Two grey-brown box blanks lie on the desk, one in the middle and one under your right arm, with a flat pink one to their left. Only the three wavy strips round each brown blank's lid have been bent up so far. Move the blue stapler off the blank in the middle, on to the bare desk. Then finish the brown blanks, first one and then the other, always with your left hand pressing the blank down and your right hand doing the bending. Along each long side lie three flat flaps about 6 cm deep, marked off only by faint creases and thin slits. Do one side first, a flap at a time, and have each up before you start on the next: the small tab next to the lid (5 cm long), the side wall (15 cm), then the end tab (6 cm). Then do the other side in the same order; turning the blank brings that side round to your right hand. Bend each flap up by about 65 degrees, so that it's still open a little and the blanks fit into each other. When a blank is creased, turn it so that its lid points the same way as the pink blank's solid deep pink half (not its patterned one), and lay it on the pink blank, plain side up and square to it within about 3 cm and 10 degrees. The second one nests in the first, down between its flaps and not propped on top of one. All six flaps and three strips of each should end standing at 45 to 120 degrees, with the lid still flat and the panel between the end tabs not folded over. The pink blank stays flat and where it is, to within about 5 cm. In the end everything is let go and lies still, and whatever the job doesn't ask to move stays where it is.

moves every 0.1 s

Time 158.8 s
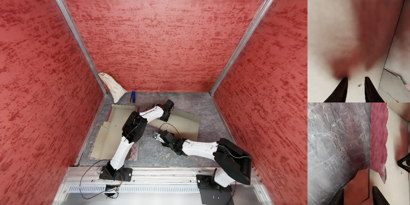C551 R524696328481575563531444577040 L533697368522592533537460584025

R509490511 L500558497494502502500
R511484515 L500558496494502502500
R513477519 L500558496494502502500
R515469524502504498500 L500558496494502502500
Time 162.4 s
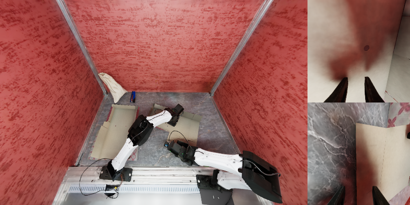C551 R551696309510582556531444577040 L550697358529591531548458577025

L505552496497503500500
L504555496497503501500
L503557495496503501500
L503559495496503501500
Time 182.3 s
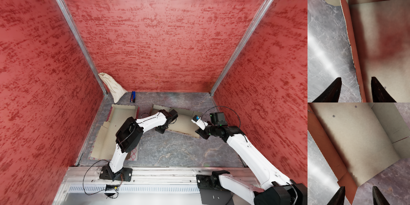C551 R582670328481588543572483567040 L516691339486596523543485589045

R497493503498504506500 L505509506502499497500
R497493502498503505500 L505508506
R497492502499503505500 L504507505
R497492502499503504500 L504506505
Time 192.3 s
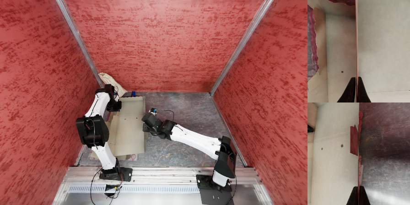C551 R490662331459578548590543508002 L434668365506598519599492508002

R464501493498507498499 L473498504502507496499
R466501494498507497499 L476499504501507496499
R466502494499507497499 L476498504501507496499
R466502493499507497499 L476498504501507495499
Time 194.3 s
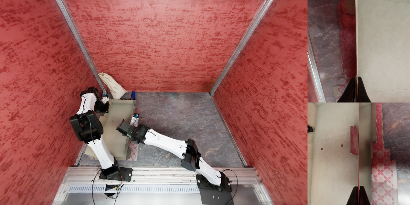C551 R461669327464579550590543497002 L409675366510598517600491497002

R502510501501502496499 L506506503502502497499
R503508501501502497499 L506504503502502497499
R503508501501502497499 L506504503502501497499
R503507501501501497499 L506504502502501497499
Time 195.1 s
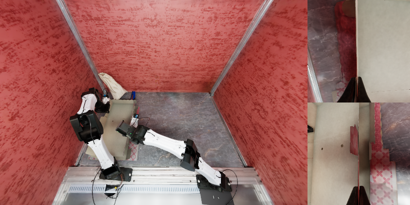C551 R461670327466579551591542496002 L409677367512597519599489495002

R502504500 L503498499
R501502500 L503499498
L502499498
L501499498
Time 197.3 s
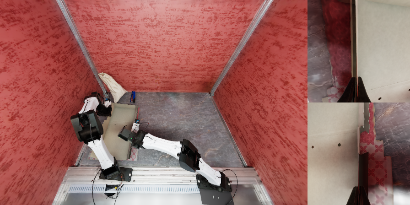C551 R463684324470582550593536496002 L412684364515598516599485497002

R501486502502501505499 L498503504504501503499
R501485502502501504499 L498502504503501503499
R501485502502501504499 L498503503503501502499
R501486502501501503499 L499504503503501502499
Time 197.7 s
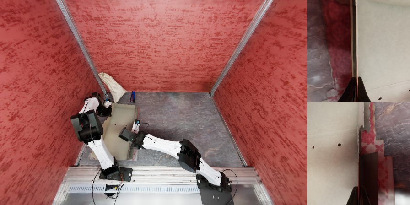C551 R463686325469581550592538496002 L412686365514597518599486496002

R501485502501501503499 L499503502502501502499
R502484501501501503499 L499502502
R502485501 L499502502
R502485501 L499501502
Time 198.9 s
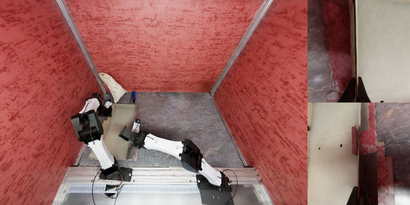C551 R463683324467580551591540496002 L412687365513597518599487495002

L499498501
L499498501
L500498501
L499498501
L500498501
L500498501
L500498501
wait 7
R499500501 L500499502
R499499502 L499498502
R499496503 L499495504
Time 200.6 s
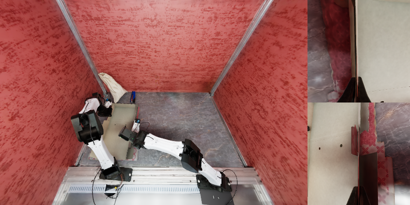C551 R463682325467579551591541495002 L412686365513597519599488495002

R498494504 L498491505
R497489503 L498486504
R498487502 L499483503
R499487500499498497499 L500481500
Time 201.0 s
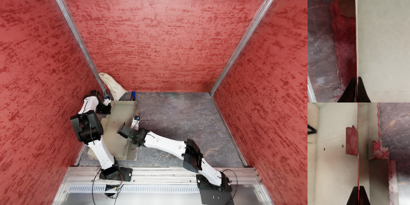C551 R462672326465577553590544496002 L410680368511597522599490493002

R500491499498498496499 L501481497497499498499
R501501497497498494499 L502487495496498498499
R502511497496498493499 L502491493496499497499
R502522496496498492499 L503497493495498497499
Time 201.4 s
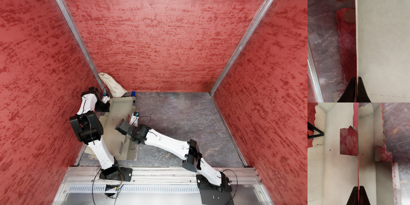C551 R461662327463575554588547496002 L410674369511597523599490493002

R503529496496499492499 L503501493495498497499
R502530496496498493499 L503504494496499497499
R501528497497499494499 L502505495496499498499
R501527498497499494499 L502505495497499498499
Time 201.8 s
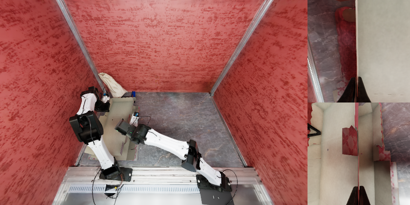C551 R461663327464576554589545496002 L410674368511597522599490493002

R501527498497499494499 L502505495497499498499
R501524499497499495499 L502505496497499498499
R500516499498499497499 L501505497497499498499
R499506499 L501505498
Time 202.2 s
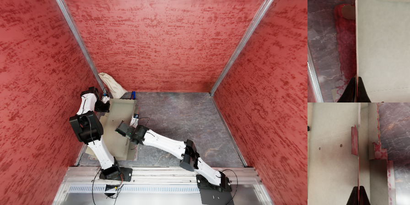C551 R462669326468579552591540495002 L411674367512597520599489494002

L500504499
L500505500
L500505500
L500504500
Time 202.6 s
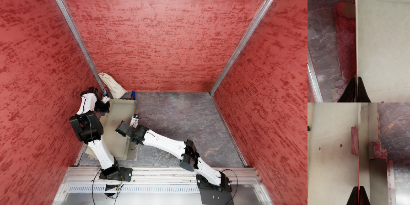C551 R462670326468579551591540495002 L410674367512597519599488495002

L500502500
hold
hold
hold
R503498500 L505498501
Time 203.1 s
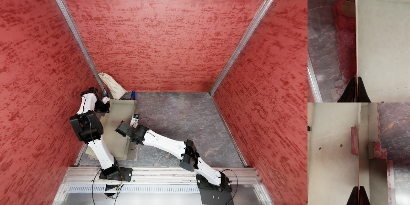C551 R462670326468580551592540496002 L410675367513597518599488495002

R507496500 L508496501
R520490500500499501499 L520493501
R532475501501499503499 L529490501502499501499
R542462503502498504499 L537489503503499503499
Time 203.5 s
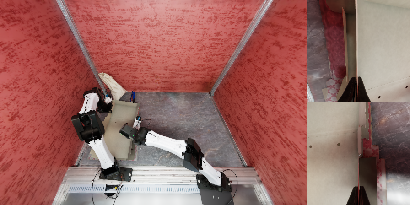C551 R469676326471582549593536495002 L418676365516598514599484497002

R544458504503498505499 L539486502505498504499
R539464505504498506499 L533482503506498505499
R538473505503497505499 L532484502506498505499
R538478505503497505499 L533488502505497505499
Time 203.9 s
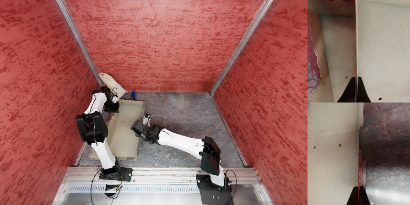C551 R483672326469582549593537497002 L431674366517597515599484498002

R539480504503497504499 L534491501505497505499
R541479504503497504499 L535491501505497505499
R540478504503497504499 L534490501505497505499
R540478504503497505499 L533490501506497505499
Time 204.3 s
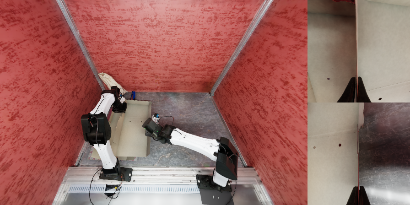C551 R498671327468582547593537498002 L445674365516598515599484500002

R540479504503497505499 L534491501506497505499
R541481504503497504499 L535491500505497505499
R540482504504497504499 L534491501505497505499
R540483504504497504499 L534491501505497504499
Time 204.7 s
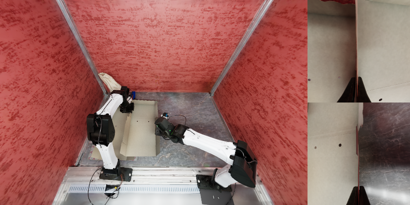C551 R513671328467582546593538499002 L459674365515598515599485501002

R541483504504497504499 L535491501505497504499
R540483505504497504499 L534491501505497504499
R541485505504497504499 L535492502505497504499
R541486505504497503499 L535495502505497504499
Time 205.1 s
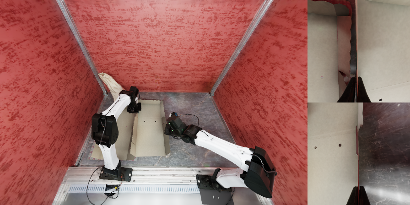C551 R525670328465582545592539501002 L471673364514597517599485503002

R541488505504497503499 L535499502503497504499
R541490505504497502499 L535504502502497504499
R541493504504497502499 L535507502501497504499
R540494504504497502499 L534508500502497504499
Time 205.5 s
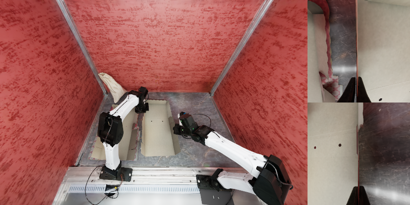C551 R541672329464582544592540502002 L487674364514597518599485504002

R540496504505497503499 L533510501502497505499
R540498504505497503499 L533511501502497505499
R539500504505497502499 L533513502502497505499
R537503505505496502499 L531517501503496505499
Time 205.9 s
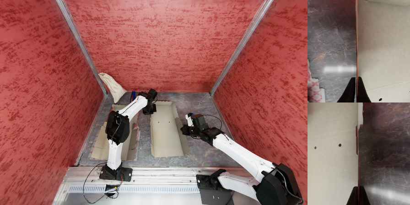C551 R555675329462582543591541503002 L500677364513597518599485506002

R535506505505496501499 L529520501503496504499
R531507505506496501499 L526519502503497504499
R526507505506497501499 L521520504503498504499
R520507506506497501499 L516519505504498504499
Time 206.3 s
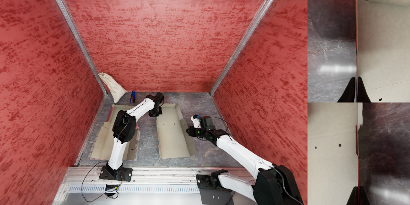C551 R566682329461582542591541505002 L510684363513598517599486508002

R515505507506498501499 L511518505504498504499
R511504507506498501499 L508514506504498504499
R508505506505499501499 L504513506504499504499
R505504505504499501499 L502512506505499504499
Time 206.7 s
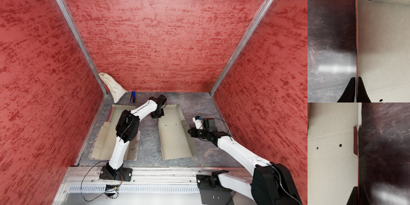C551 R570685330460581543591541507002 L513689363512598517599486510002

R503503505504499501499 L501510506505500504499
R503503504503499501499 L500511505505500504499
R502503503 L500513504504500504499
R501504502 L498515503503500504499
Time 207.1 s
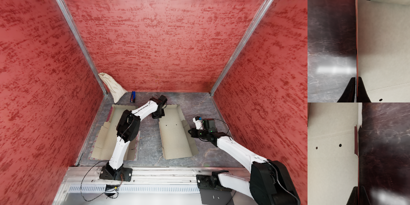C551 R571688331461580544591540508002 L515691363512598518599486510002

R500504501 L498515503503500504499
R499502501 L497512503503500504499
L497510503503500504499
L497508502503500504499
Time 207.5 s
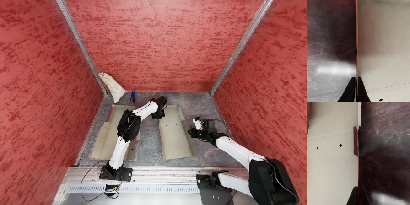C551 R572689331460580545591540509002 L515693364512598518599486510002

R499498500 L497507502503500504499
R499498500 L497507502503500504499
R499498500 L497507502503500504499
R499498500 L497506502503500503499
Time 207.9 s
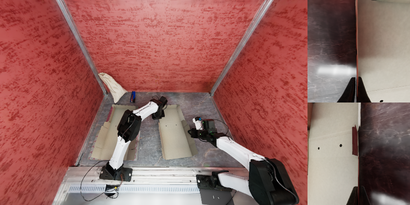C551 R571689331460580545591541509002 L514694363510598519599488510002

R499498500 L498503502502500502499
L498501502
L499498502
L499499502
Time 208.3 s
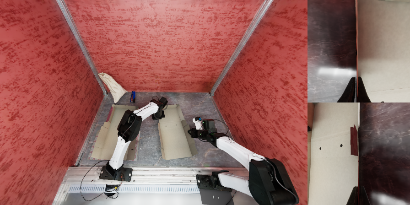C551 R571689331459579545591541509002 L514695363509598520599489510002

L499498502
L499499502
L500499502
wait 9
R500500500500500500523 L501499501501500500519
R500500500500500500523 L501499500501500500519
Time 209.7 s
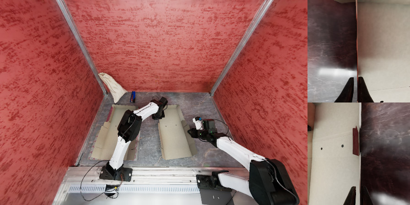C551 R571689331459579545591541509015 L514695364508597521599489510013

R500500500500500500516 L501499500500500500513
L500500497
L500500496
L500501495
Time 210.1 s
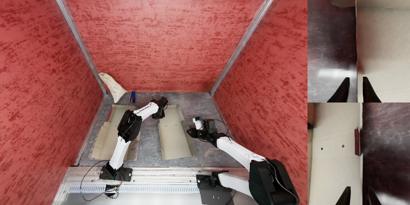C551 R571689331459579545590542509023 L514694365508597523599489510020

L499501495
L499501496
R501497500 L499497496
R502494500 L500494497
R503485500 L500484498
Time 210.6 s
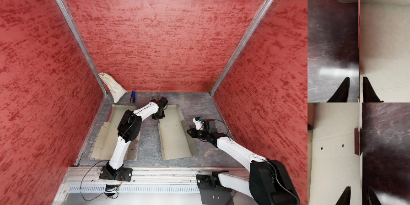C551 R572689331459579545591542509023 L514694364508597521599490510020

R504475501 L500475500
R504468503 L493465501
R504466503 L486458500500501500500
R502475500 L473459500499501502521
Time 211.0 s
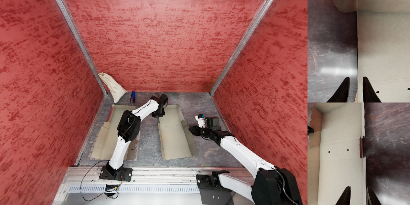C551 R573680332459578547590542508023 L513687365507598520599491510025

R500483498 L463459502500502503521
R499488497 L461460503501502503510
R494486501499499500540 L459465503501503504500
R488481504500499500540 L457469504502504505500
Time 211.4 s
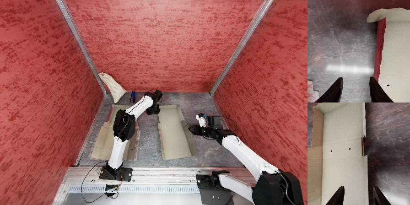C551 R573677331459579545590542507052 L501680366503598517599495510040

R484478507501499500526 L454473504502505506500
R487482506501500500507 L464477503502504504500
R483483508500501500510 L463480502502504505500
R477482511499502501507 L461483501501504506500
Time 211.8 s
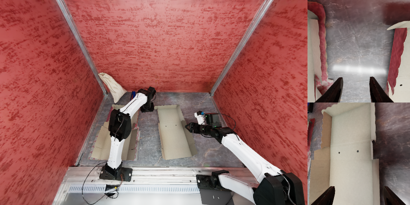C551 R567671332457578545590543510073 L490677369500599517600499508040

R468477514500502502500 L454484501501504507500
R477483513500503501500 L462485500501503506500
R476488513499505502500 L460486500502504506500
R472490516498506503500 L460487501502505506500
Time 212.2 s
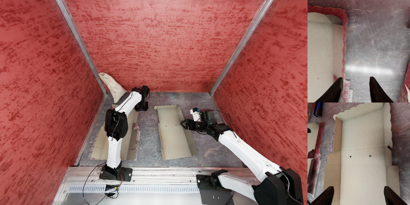C551 R558666335455577545588546510075 L478676370495599516600504506040

R463488519498505504500 L455487502502505507500
R471488518500504503500 L463486503502503505500
R471488520501505504500 L461488503502503506500
R468488521502506505500 L461490501502504506500
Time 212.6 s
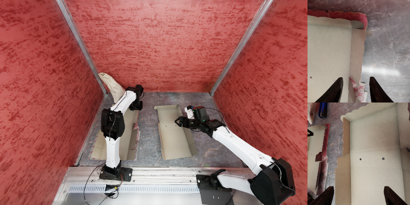C551 R548664338453577544587550506075 L466676372490598515599509504040

R459487524502505506500 L455491502502505507500
R468488521503504505500 L463490502502504506500
R468488522503505505500 L463490505503504506500
R466490523503506506500 L463493506504505506500
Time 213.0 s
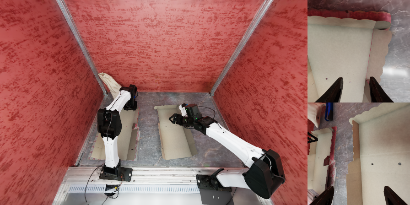C551 R538662342450575544584554504075 L454677372486598513599514502040

R457490525503505506500 L458496506503505507500
R465491521503504505500 L465495505503503506500
R466491522504505505500 L465497506504503506500
R464492524504505506500 L465503506504504506500
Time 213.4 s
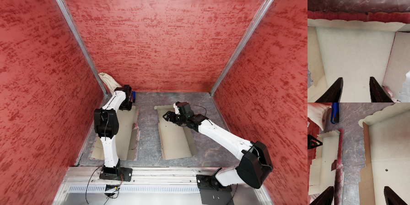C551 R527662346447572545581558502075 L443679373481597512598519500040

R456493526504505507500 L461508506503505507500
R465494521503504506500 L468503507503504506500
R465495521503505506500 L472506508504503506500
R463495522503505506500 L476515508503504506500
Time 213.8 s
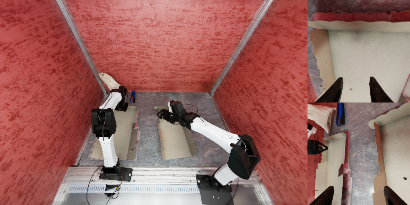C551 R516662350444570545578562500075 L433682374477596513597523498040

R454496525504505507500 L475524506502503506500
R463498520503504506500 L480519505502503505500
R465500519503505506500 L483521506502502504500
R463500521503505506500 L488523506502502504500
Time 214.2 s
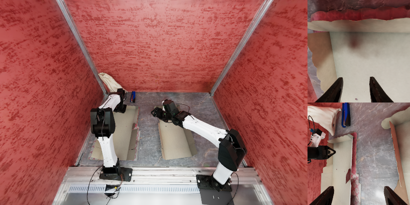C551 R505663355442567546575566498075 L428688375474596514596527495040

R455501524504505507500 L490527505502501503500
R463502519503504506500 L491522503
R465507517503504506500 L492519503
R465509519503505507500 L493516503
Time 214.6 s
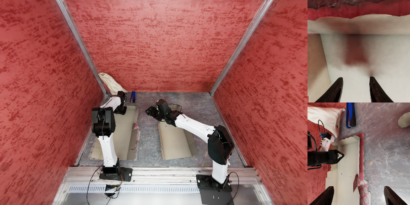C551 R494666359439564548571570497075 L427694375473595515596528495040

R457511522504505508500 L495518502
R465509516503504506500 L495516500
R468513514503504505500 L496517499
R469516515504504506500 L496521498
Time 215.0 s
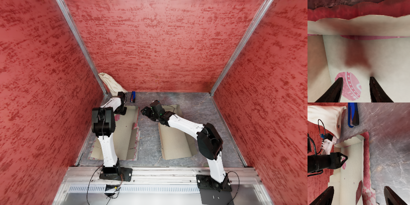C551 R485671362437561548568573495075 L427696375473595516596528495040

R464521518504504507500 L496526497
R466529515503504506500 L496528496
R471529511503503504500 L496530495
R477522510504503504500 L496532495
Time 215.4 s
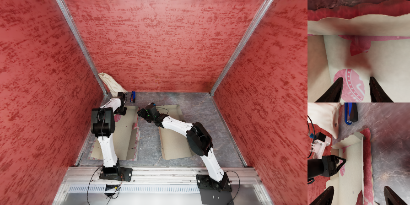C551 R477682364436560549565575493075 L427696375473595518596528495040

R481513510505503504500 L496533495
R484509510505503504500 L496533494497500501500
R485508508505502503500 L496533494497500501500
R487509506504502502500 L496533494496500501500
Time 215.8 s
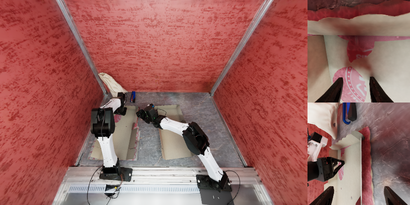C551 R474685366436558550564577494075 L427696375473594519596528495040

R488509505504502501500 L496533494496499501500
R488509504503502501500 L496533494496499501500
R488509505503502501500 L496534494496499501500
R489510505503502501500 L496533494496499501500
